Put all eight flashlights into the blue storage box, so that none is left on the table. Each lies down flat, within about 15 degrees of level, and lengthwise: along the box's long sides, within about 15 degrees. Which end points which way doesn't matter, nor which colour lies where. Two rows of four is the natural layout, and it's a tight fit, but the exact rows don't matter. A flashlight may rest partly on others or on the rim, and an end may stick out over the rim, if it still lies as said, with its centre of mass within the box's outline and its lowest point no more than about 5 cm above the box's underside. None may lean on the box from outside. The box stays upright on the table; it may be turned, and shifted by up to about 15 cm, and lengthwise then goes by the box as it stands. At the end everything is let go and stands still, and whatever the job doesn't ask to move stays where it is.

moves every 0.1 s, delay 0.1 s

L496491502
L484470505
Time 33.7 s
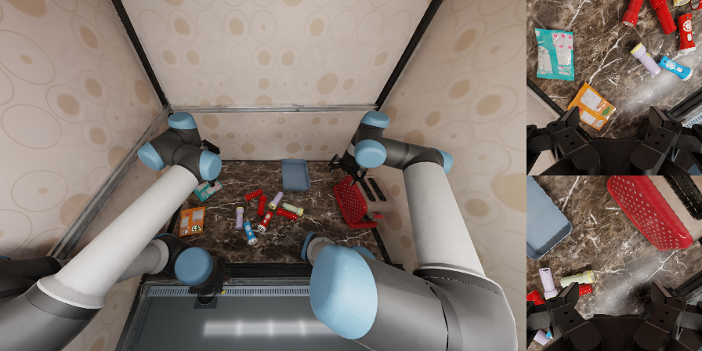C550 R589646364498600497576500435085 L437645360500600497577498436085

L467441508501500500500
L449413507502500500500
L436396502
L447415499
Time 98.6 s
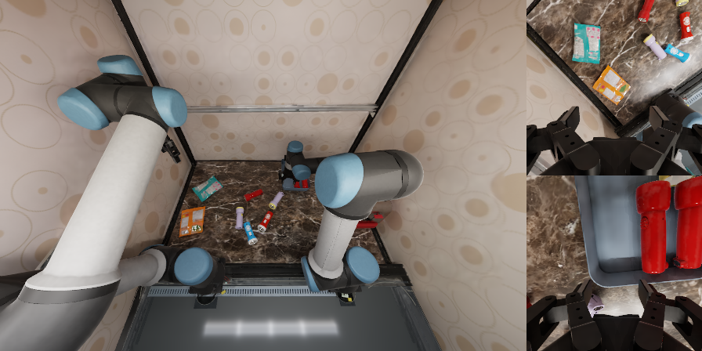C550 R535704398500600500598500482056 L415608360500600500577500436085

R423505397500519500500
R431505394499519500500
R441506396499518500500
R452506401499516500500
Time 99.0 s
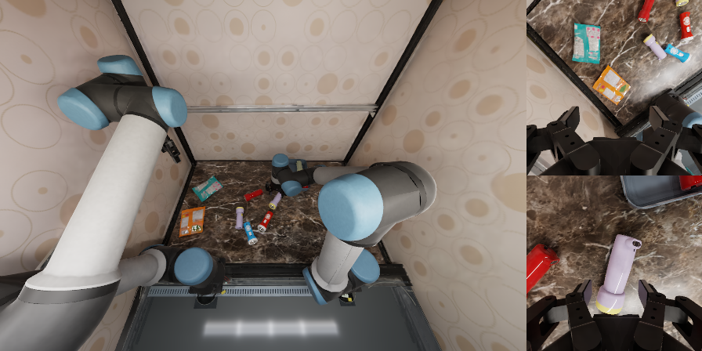C550 R517705374500600500594500466056 L415608360500600500577500436085

R462506411500514500500
R472505426500512500500
R481504444500509500500
R489503463500506500500
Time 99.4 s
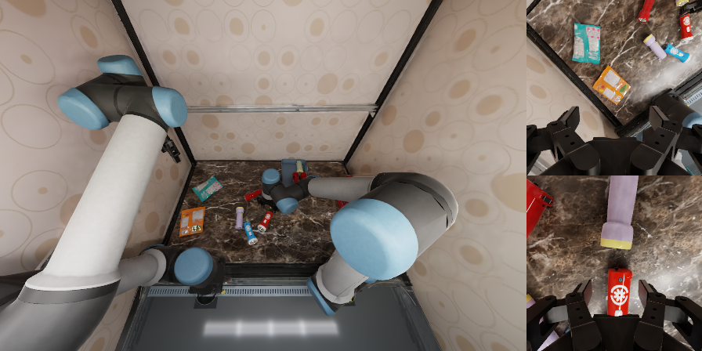C550 R508706354500600500590501456056 L415608360500600500577500436085

R495502478499503500500
R498502487
R499502493
R500502495
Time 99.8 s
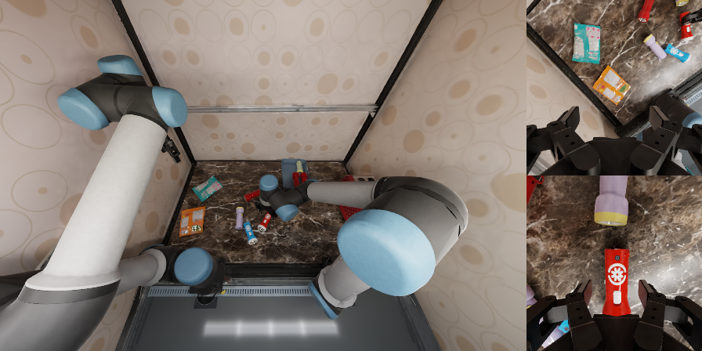C550 R506706350499600500588501453056 L415608360500600500577500436085

R501502496
R501502496
R501501497
R501501498
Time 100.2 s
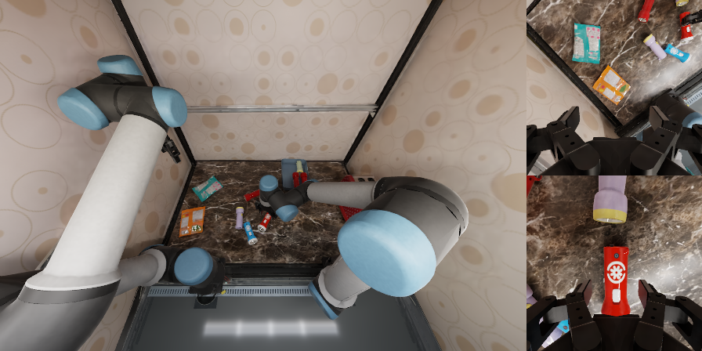C550 R507707349500600500588500453056 L415608360500600500577500436085

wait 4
R499501499
R498502497501499500500
R498508497
R498514498
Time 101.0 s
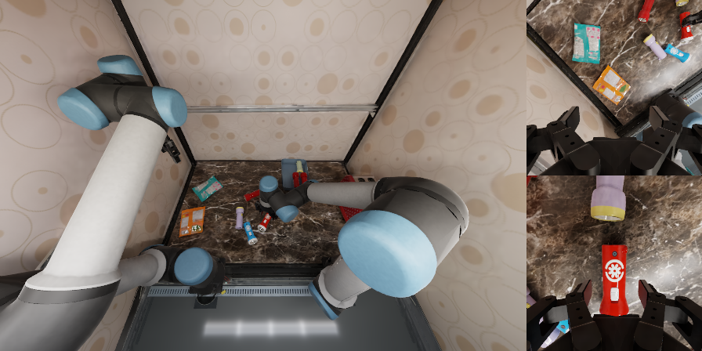C550 R506707348500600500589500454056 L415608360500600500577500436085

R499516499
R499519500
R500522500
R500520500
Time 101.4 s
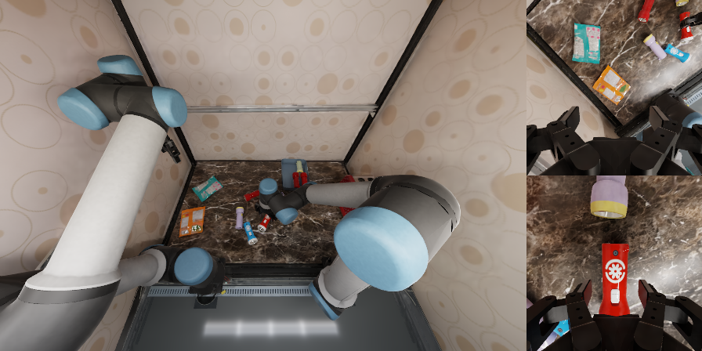C550 R506711348499600500589501454056 L415608360500600500577500436085

R500521500
R500522500
R500520500
R500516500
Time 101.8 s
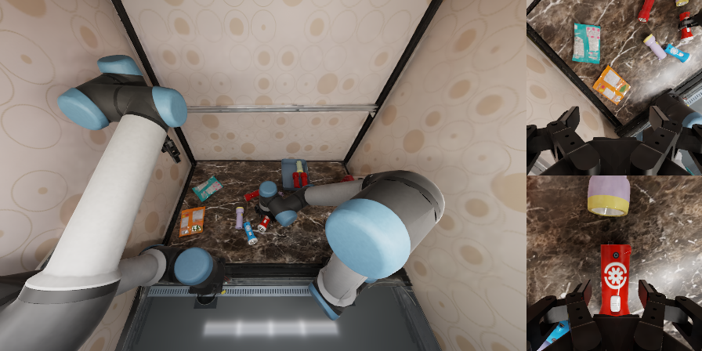C550 R506715347499600500589501454056 L415608360500600500577500436085

R500511500
R500507500500500499460
R500504500500500499460
R501503500500500499460
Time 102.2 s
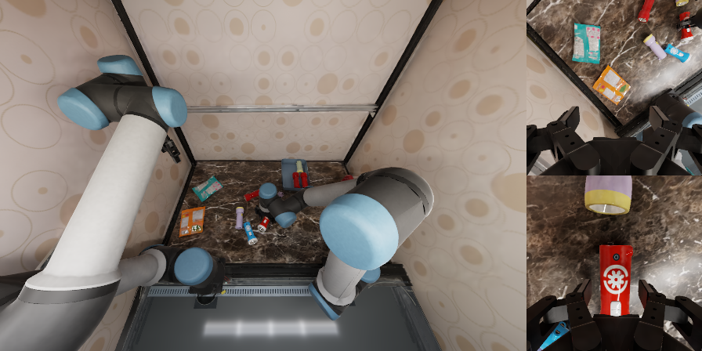C550 R506718347500600500589500454056 L415608360500600500577500436085

R500502501
R500501501500500500460
R500498501500500500467
R500498501500500500466
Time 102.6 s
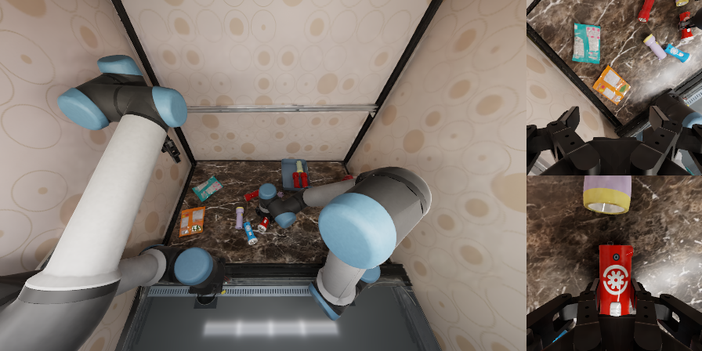C550 R506718347500600500589500454034 L415608360500600500577500436085

R500498500500500500466
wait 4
R500492501
R500486501
R500481501
R500476501
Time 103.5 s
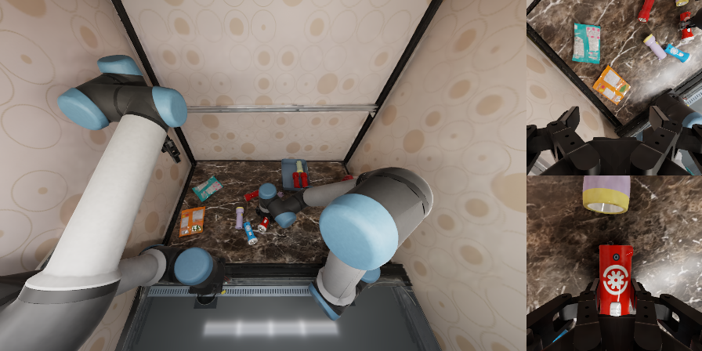C550 R506717347501600500589499454034 L415608360500600500577500436085

R499474502
R499476502
R499475502
R499474502
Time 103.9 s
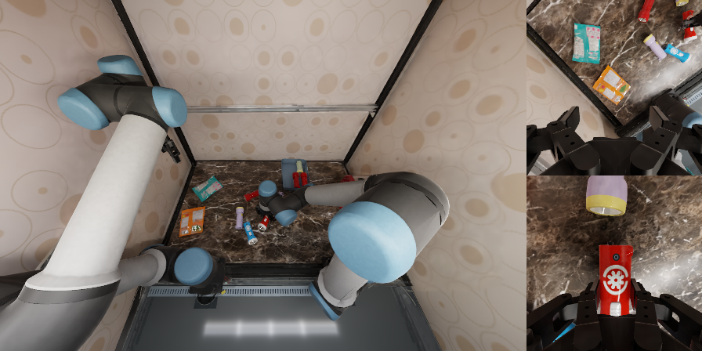C550 R506712347501600500589499454034 L415608360500600500577500436085

R499473502
R499472502
R499472502
R499475502
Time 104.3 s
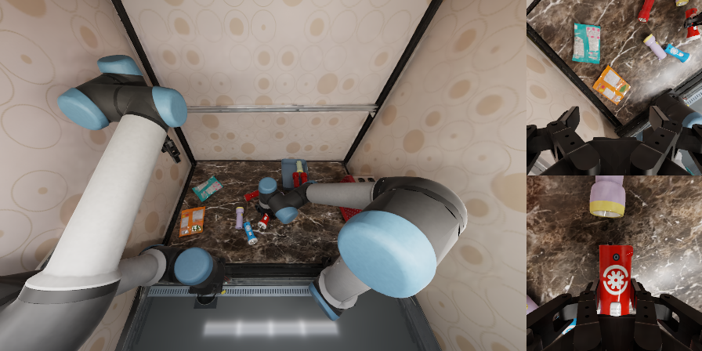C550 R506706347501600500589499454034 L415608360500600500577500436085

R499475502
R499474502
R499473502
R499472502
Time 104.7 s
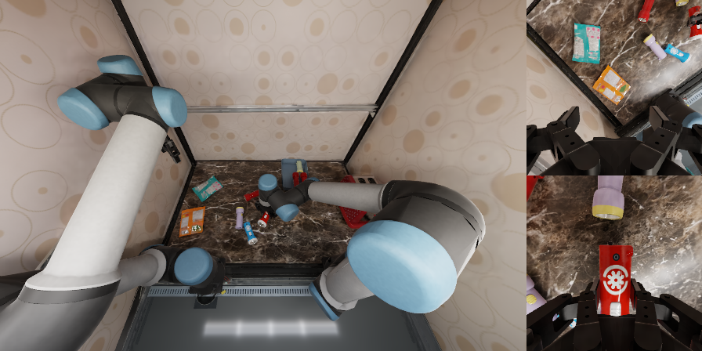C550 R506701347501600500589499454034 L415608360500600500577500436085

R499471502
R499475502
R499481502
R499486502
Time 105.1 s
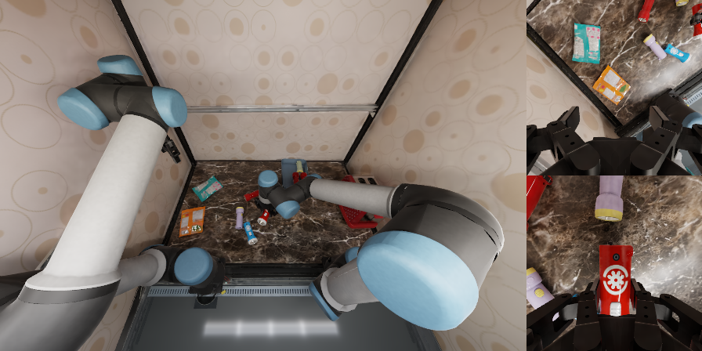C550 R506696347501600500589499454034 L415608360500600500577500436085

R499490501
R500493501
R500494501
R499495502
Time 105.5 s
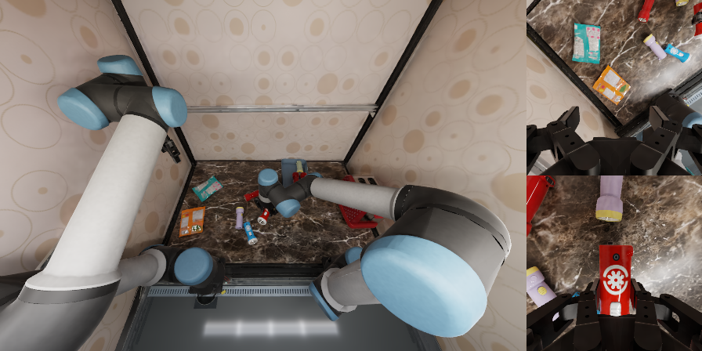C550 R506694347501600500589499454034 L415608360500600500577500436085

R499496502
R499497502
R500498501
hold
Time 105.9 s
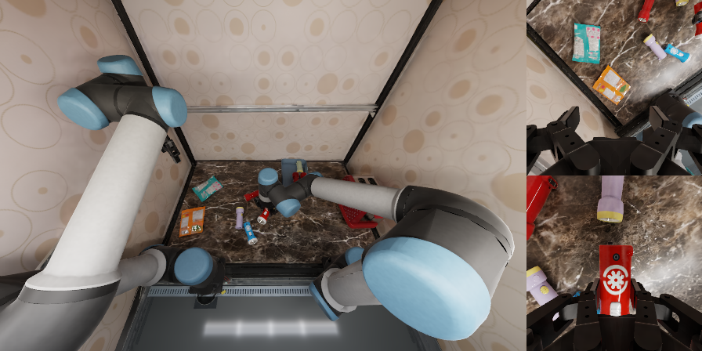C550 R506693347500600500589500454034 L415608360500600500577500436085

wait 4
R501501503
R502500514499498500490
R505500530499495500490
R510499550499491500490
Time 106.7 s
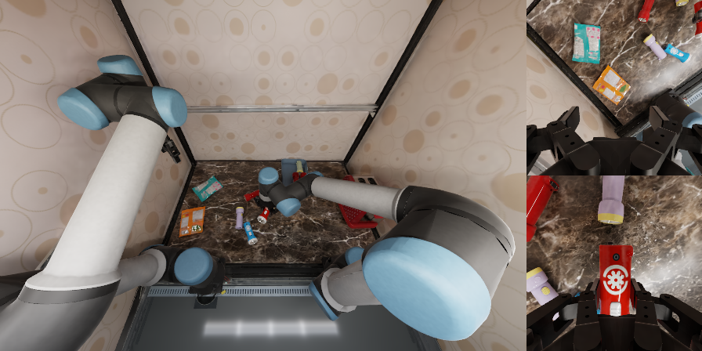C550 R507693349500600500589500455034 L415608360500600500577500436085

R516499570500487500490
R524499588500484500490
R534500601500481500490
R544501610500480500490
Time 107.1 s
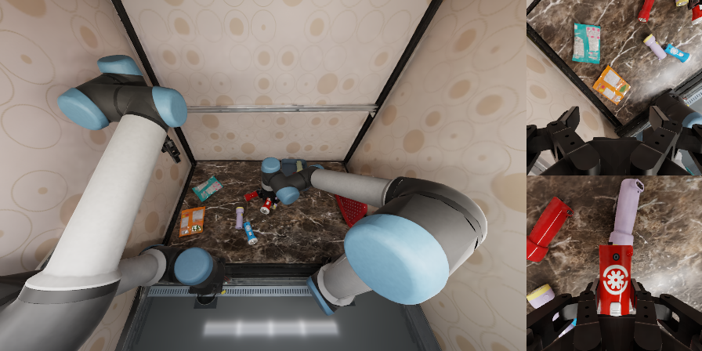C550 R511692367500600500594500465034 L415608360500600500577500436085

R554503614500479500490
R563505614499479500490
R568507608499479500490
R570508599499480500490
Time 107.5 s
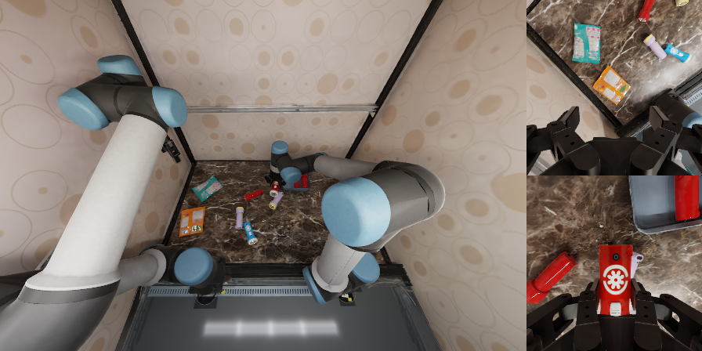C550 R523692394500600500598500482034 L415608360500600500577500436085

R568508585500482500490
R560508569500485500490
R546507550500489500490
R531506532499493500490
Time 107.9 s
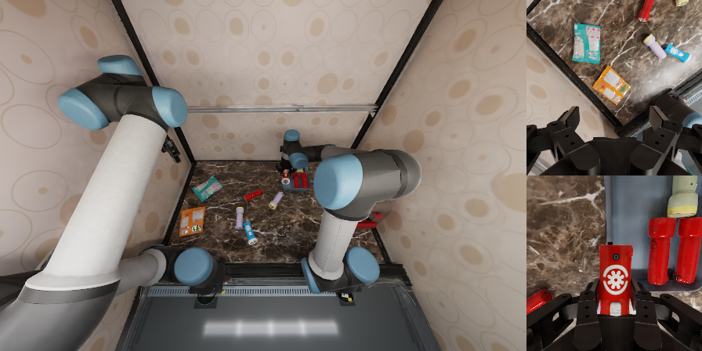C550 R539694414500600501600500496034 L415608360500600500577500436085

R518505518499496500490
R509504509
R504503504
R501503502
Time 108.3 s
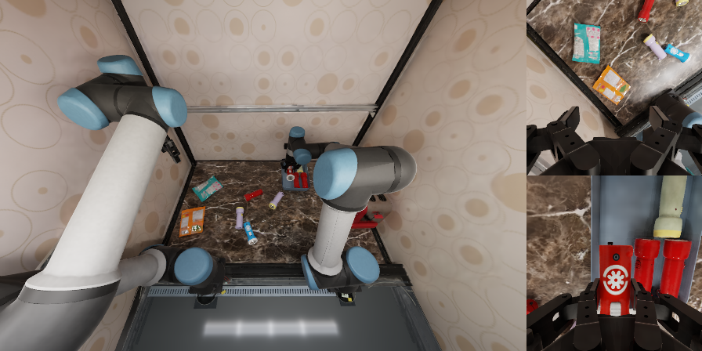C550 R543694419500600500600500500034 L415608360500600500577500436085

R500503501
R500502500
hold
hold
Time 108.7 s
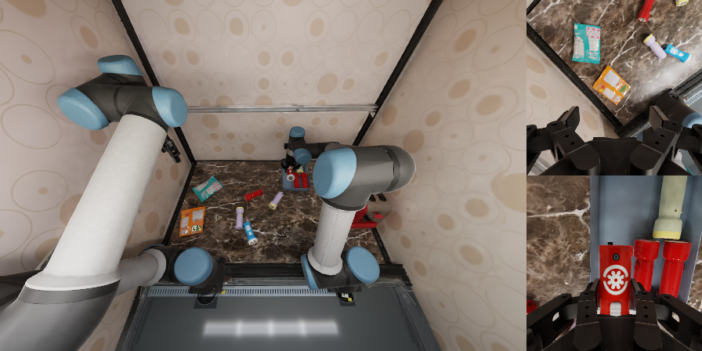C550 R543695419500600500600500500034 L415608360500600500577500436085

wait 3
R500506500
R500512500
R500515500
R500519500
R500522499
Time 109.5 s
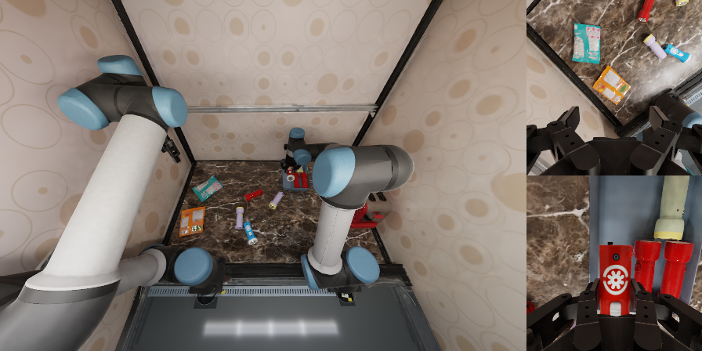C550 R543697419500600500600500500034 L415608360500600500577500436085

R500521499
R500522499
R500523499
R500522499
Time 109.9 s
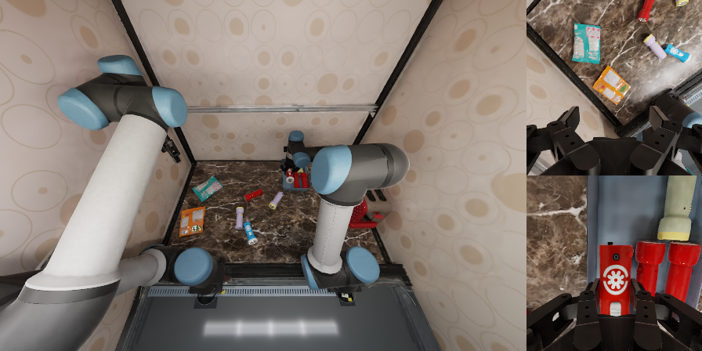C550 R543702419500600500600500500034 L415608360500600500577500436085

R500523499
R500523499
R500522498
R500523498
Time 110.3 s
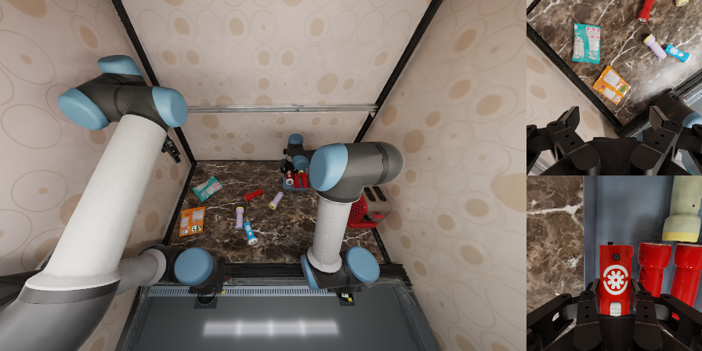C550 R543707419500600500600500500034 L415608360500600500577500436085

R500523498
R501522498
R503521498
R505521498
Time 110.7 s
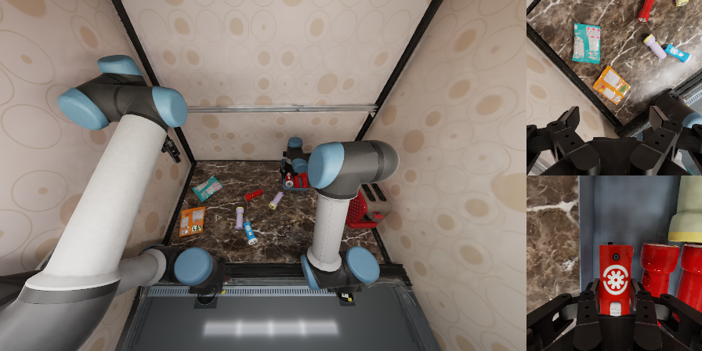C550 R543712419500600500600500500034 L415608360500600500577500436085

R510518498
R514515498
R512510498
R509507498
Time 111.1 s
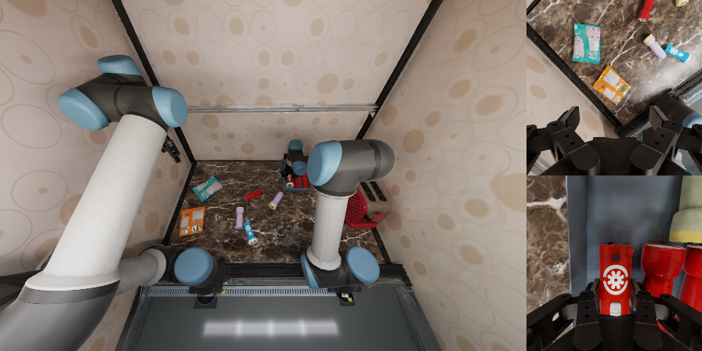C550 R546716419500600500600500500034 L415608360500600500577500436085

R506504498500500499514
R503502498500500499508
R502502498500500499508
R501501498500500500508
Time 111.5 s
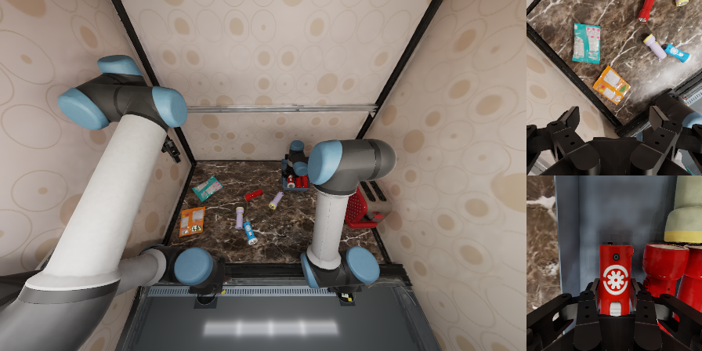C550 R547716419500600500600500500037 L415608360500600500577500436085

R501495498500500500505
R500489499
R500482500
R500478500
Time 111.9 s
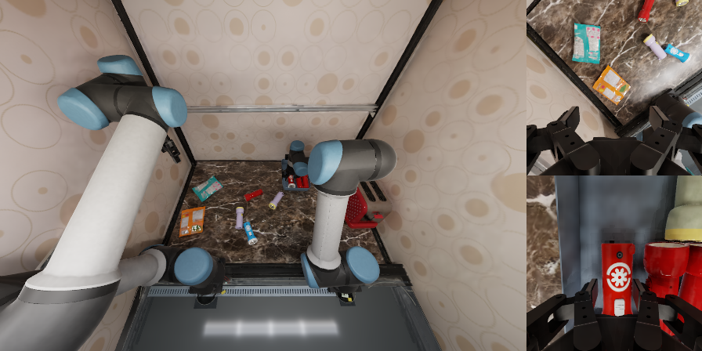C550 R547716419500600499600500500042 L415608360500600500577500436085

R500474501
R500472502
R500471502
R499471502
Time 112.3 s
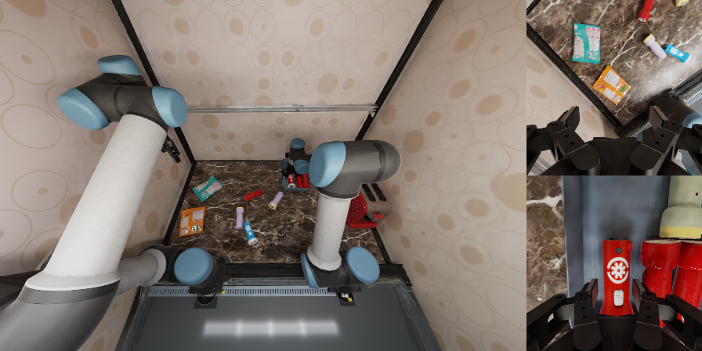C550 R547711418500600499600500500042 L415608360500600500577500436085

R499476503
R499482503
R499487503501500500514
R499489503501500500514
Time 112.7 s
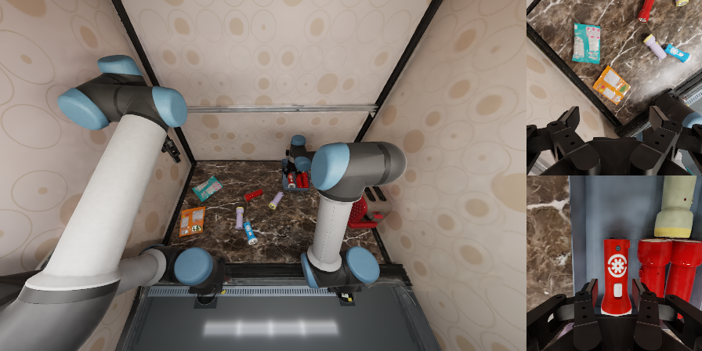C550 R547707418500600499600500500042 L415608360500600500577500436085

R499491502501500500514
R499493502501500500514
R499495502
R499496502
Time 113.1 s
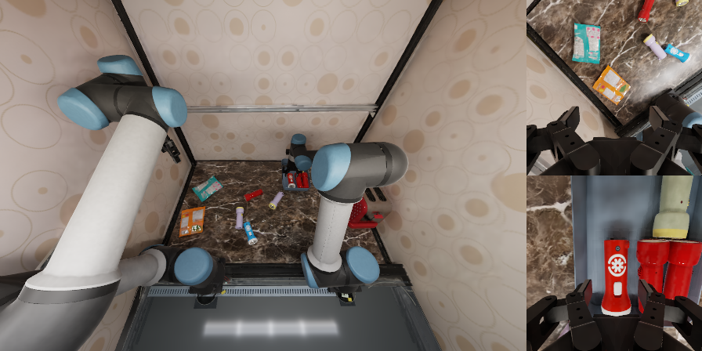C550 R547705418500600499600500500056 L415608360500600500577500436085

R499497501
R499497501
R499498501
hold
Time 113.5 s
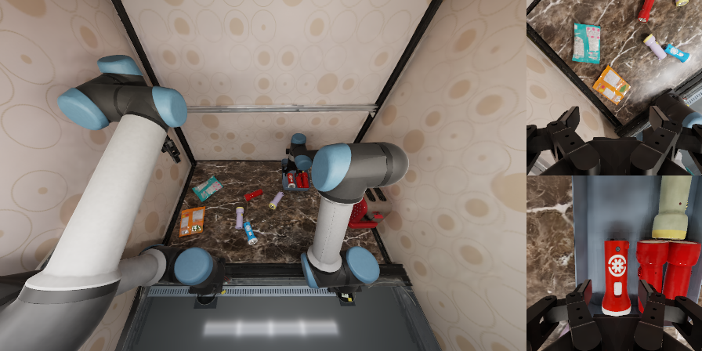C550 R547704419500600500600500500056 L415608360500600500577500436085

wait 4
R492501495
R470501481500497500500
R439502459500493500500
R405502431500489500500
